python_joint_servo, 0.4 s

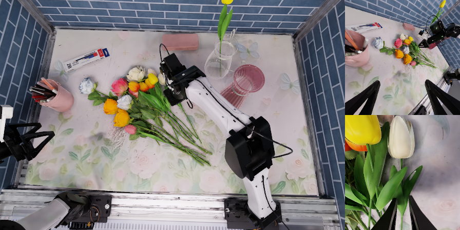R joints 34 136 114 -56 0 -1, 421 -20 30, 16 11 -98, 57 -82 0, 23. L joints 52 82 63 -81 56 67, 236 380 196, 59 -59 -54, -35 -80 49, 92. Camera 146 -9 747, 26 0 -96, 3 -100 1
right.servo_j([0.600, 2.377, 1.989, -0.971, 0.007, -0.015])
right.gripper.move(0.023)
left.servo_j([0.906, 1.439, 1.097, -1.416, 0.985, 1.168])
left.gripper.move(0.092)

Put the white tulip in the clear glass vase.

right.servo_j([0.606, 2.413, 1.992, -0.960, 0.012, -0.011])
right.gripper.move(0.022)
